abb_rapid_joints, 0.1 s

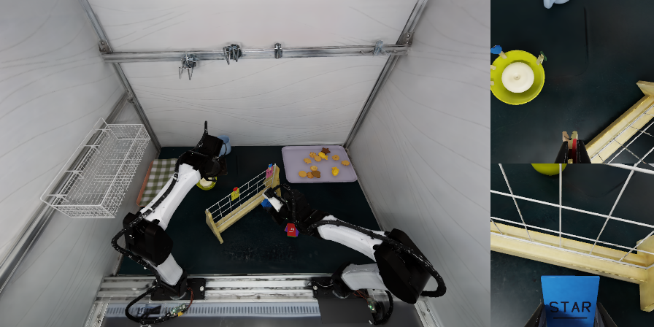R joints 38 77 37 3 -6 -10, 287 -55 115, 56 58 -60, 76 -65 7, 35. L joints -24 96 96 -56 -8 -25, 400 158 233, 54 -9 -84, 3 -99 13, 6. Camera -121 33 895, 64 1 -77, -1 -100 -2
T_ROB_R: MoveAbsJ [38.1,77.4,37.0,3.4,-6.4,-10.1], vmax, fine, tool0;
T_ROB_R: g_MoveTo 35.5;
T_ROB_L: MoveAbsJ [-23.9,96.4,95.7,-56.3,-7.6,-24.5], vmax, fine, tool0;
T_ROB_L: g_MoveTo 6.1;

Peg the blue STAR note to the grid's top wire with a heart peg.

T_ROB_R: MoveAbsJ [41.6,81.9,35.0,32.0,1.3,-1.0], vmax, fine, tool0;
T_ROB_R: g_MoveTo 24.3;
T_ROB_L: MoveAbsJ [-28.0,99.4,105.0,-62.8,-1.9,-9.8], vmax, fine, tool0;
T_ROB_L: g_MoveTo 0.0;
